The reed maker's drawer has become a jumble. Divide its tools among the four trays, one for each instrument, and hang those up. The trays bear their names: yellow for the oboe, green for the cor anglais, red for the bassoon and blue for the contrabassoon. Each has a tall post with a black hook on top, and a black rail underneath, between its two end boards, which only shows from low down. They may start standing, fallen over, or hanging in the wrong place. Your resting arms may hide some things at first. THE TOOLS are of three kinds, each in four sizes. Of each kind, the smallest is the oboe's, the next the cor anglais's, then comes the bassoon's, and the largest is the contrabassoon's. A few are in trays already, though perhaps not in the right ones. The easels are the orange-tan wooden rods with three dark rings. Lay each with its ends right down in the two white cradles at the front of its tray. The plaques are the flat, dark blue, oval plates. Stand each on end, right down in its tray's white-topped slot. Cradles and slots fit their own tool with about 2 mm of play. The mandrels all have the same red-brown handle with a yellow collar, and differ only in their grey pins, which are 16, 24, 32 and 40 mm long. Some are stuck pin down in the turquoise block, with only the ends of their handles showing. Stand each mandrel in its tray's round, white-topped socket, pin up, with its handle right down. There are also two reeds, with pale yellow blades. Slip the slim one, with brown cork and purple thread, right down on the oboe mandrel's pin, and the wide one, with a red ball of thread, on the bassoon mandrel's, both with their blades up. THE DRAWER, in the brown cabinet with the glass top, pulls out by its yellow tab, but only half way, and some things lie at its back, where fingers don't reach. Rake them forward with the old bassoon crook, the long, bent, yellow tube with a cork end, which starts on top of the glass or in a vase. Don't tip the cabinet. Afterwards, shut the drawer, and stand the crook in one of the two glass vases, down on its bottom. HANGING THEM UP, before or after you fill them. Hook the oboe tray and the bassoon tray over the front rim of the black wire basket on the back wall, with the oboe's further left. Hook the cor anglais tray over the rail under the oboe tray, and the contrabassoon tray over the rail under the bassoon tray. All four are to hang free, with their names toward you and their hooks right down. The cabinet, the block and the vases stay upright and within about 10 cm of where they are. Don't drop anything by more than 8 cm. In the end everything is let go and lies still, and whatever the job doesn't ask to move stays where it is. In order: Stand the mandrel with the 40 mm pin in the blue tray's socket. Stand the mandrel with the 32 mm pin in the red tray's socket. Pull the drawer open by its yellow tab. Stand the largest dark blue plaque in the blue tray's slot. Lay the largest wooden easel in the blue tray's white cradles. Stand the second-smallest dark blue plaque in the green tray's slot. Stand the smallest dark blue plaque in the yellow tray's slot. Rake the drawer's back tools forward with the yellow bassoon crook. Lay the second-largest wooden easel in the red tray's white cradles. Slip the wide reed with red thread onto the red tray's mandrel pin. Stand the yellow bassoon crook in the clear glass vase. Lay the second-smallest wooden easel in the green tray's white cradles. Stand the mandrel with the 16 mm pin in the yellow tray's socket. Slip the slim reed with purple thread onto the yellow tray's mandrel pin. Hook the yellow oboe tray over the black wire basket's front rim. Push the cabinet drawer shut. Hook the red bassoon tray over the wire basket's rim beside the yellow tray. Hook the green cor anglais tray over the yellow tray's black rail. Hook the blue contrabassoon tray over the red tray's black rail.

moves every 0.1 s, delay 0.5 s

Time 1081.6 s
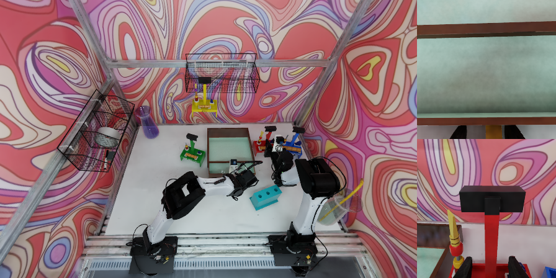C550 R585687406495503600600499505034 L527715362499573569600502500033

L505491525504500496500
L505491524504500496500
L505491524504500496500
L505491525504500496500
L505491525504500496500
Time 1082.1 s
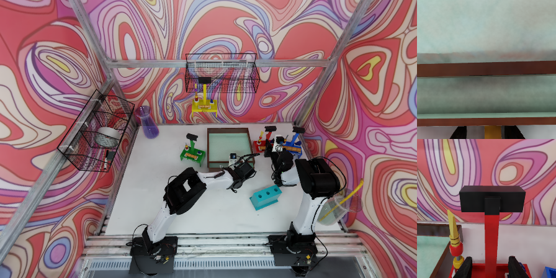C550 R585687406495503600600499505034 L527716369499573569600502499033

L505491524504500496500
L506491521504500496500
L505491518504500496500
L505491516504500496500
L505491516504500496500
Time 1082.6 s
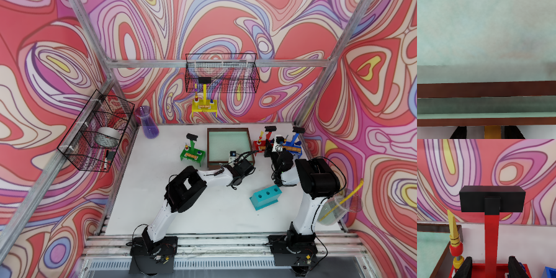C550 R585687406495503600600499505034 L528716373499573569600502499033

L505491516504499496500
L505491516504499496500
L505491514504500496500
L505491510504500496500
L505492507503500497500
L504493505503499497500
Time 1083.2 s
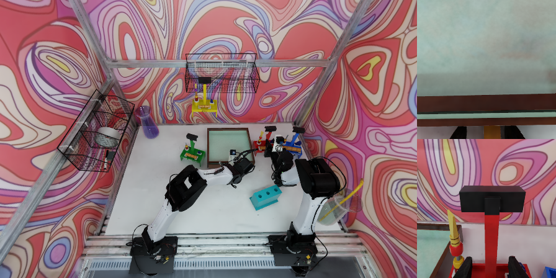C550 R585687406495503600600499505034 L528716374499573569600502499033

L504493505503500497500
L504493505503500497500
L504493505503500497500
L504493505503500497500
L504493505503500497500
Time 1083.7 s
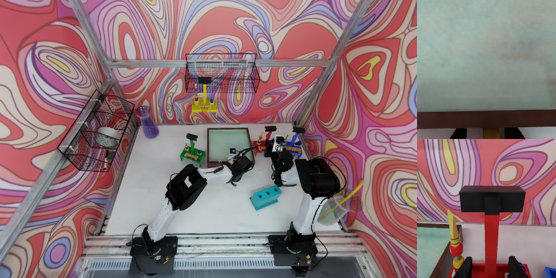C550 R585686406495502600600499505034 L528715376500572569600501499033

L504493504503500497500
L504493505503499497500
L504493505503499497500
L504493505503500497500
R501500507 L504493504503500497500
R500500513 L504493504503500497500
R500500517 L504493505503500497500
R501503517 L504493505503499497500
R501507513 L504493504503500497500
R500508511 L504493505503500497500
R500507511 L504494504503500497500
R499507511 L504493504503500497500
R499506512 L504493504503500497500
R499507509 L504493504503500497500
R500507506 L504493504503499497500
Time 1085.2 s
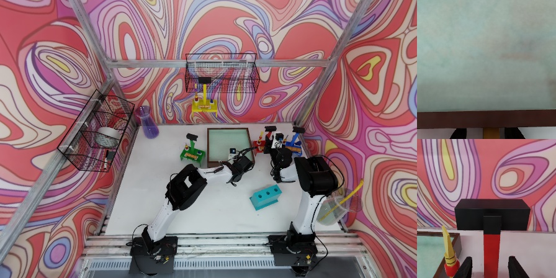C550 R585685411495501600600499505034 L528715376500572569600501499033

R500507504 L504493504503500497500
R500507503 L504493505503500497500
R500505503 L504493505503499497500
R500503501 L504493504503500497500
L504493504503500497500
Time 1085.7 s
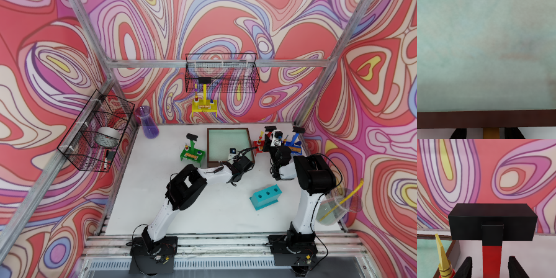C550 R585685414495501600600499505034 L528715376500572569600501499033

L504493504503500497500
L504493505503500497500
L504493505503500497500
L504493504503500497500
L504493504503500497500
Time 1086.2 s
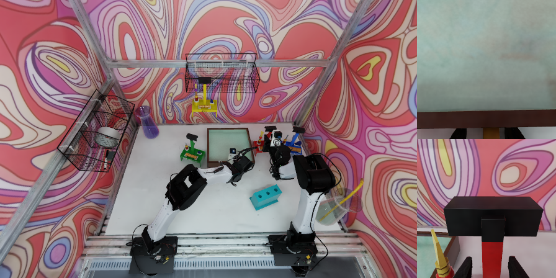C550 R585687414495503600600499505034 L528715376500572569600501499033

L504493505503499497500
L504494505503499497500
R500499500500500500472 L504493504503500497500
R500499500500499500472 L504493505503500497500
R500500500500500500488 L504493504503500497500
R499500500500499500493 L504493504503500497500
R499500500500499500493 L504493505503499497500
R499499500500499500493 L504493505503499497500
L504493505503500497500
L504493505503500497500
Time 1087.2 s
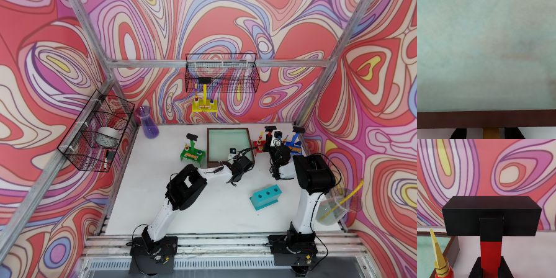C550 R585687414495503600600499505014 L528715376500572569600501499033

L504493504503500497500
L504493504503500497500
L504494504503500497500
L504493504503500497500
L504493504503500497500
L504493504503500497500
L504493505503499497500
L504493504503499497500
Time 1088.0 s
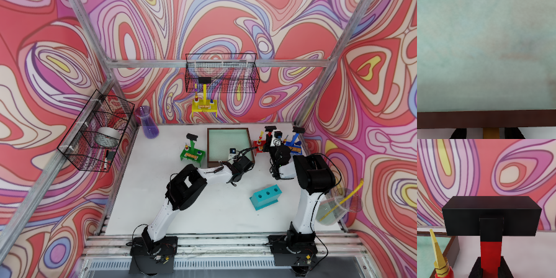C550 R585687414495503600600499505014 L528715376500572569600501499033

L504493504503500497500
L504493505503500497500
L504493505503500497500
R501494500 L504493504503499497500
R501488500 L504493504503500497500
R501479499 L504493505503500497500
R500470499 L504493505503499497500
R501471499 L504493504503500497500
R502472500505502500490 L504493504503500497500
R503472501508503501490 L504493505503500497500
R504472501508503501490 L504493505503499497500
R505472501508503501490 L504493504503499497500
R505472501508503501490 L504493504503500497500
